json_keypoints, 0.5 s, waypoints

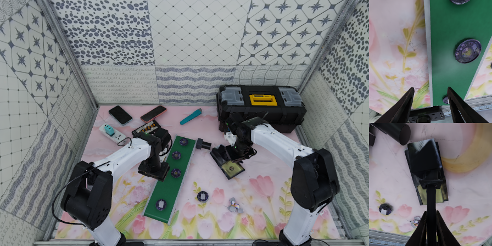R 333 -162 99, 7 2 -100, 31 -95 0, 14. L 263 175 85, -1 1 -100, -35 -94 0, 60. Camera -111 59 887, 64 0 -77, 0 -100 0
{"right": {"points": [325.0, -164.9, 218.7, 327.9, -145.9, 99.0, 338.4, -178.3, 99.0]}, "left": {"points": [264.7, 174.1, 205.4, 249.3, 137.5, 85.4, 277.1, 212.1, 85.4]}}

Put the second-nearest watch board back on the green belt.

{"right": {"points": [325.8, -164.6, 220.0, 326.0, -135.7, 100.4, 342.9, -187.3, 100.3]}, "left": {"points": [264.6, 174.1, 205.4, 249.5, 137.9, 85.4, 277.0, 211.7, 85.5]}}
